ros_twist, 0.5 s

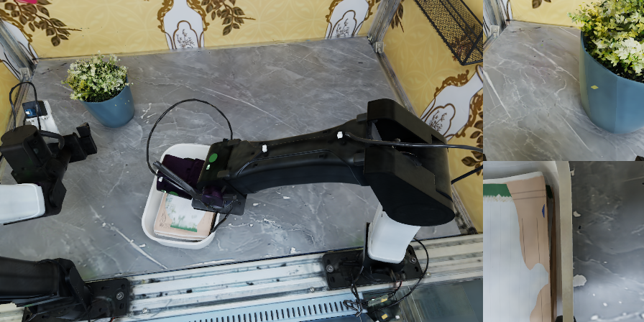R 172 -1 72, 34 1 -94, -25 -96 -10, 2. L 365 349 113, 92 12 -37, 14 -99 1, 94. Camera -115 -13 702, 51 -6 -86, -12 -99 0

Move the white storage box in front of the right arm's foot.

right_twist: {linear: {x: 0.090, y: -0.279, z: 0.007}, angular: {x: -0.01, y: 0.01, z: 0.08}}
right_gripper: {position: 0.000}
left_twist: {linear: {x: 0.000, y: 0.000, z: 0.000}, angular: {x: 0.00, y: 0.00, z: 0.00}}
left_gripper: {position: 0.094}
